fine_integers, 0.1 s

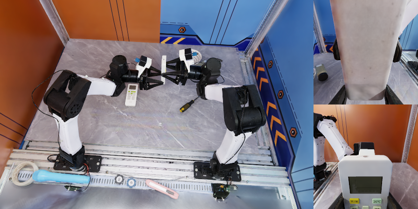R 346 -54 260, 0 100 8, 100 0 0, 52. L 346 -35 202, 0 -100 -1, -100 0 1, 51. Camera -162 -40 842, 50 2 -86, 6 -100 1
34566,-5411,26030,-11517,-11535,-12467,5216,34570,-3535,20221,12218,-12058,11954,5114

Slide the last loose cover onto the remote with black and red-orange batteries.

34217,-5549,22251,-12287,-10940,-11039,1164,34741,-3528,19193,12442,-12049,11846,3984
